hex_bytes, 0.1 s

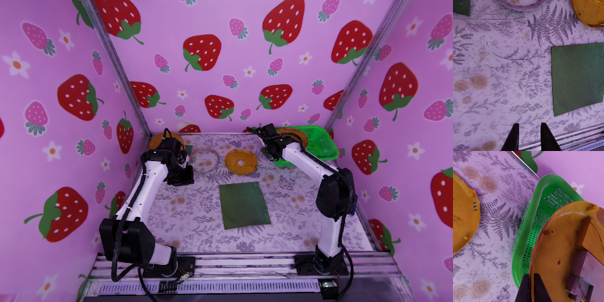R 230 701 608, 21 73 65, 76 -55 36, 5. L -158 688 403, 28 94 19, 96 -29 1, 21. Camera 874, 0 77 64, 100 0 0

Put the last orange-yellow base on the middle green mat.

7E676079F80D8017EEFFF800800800800800800C81
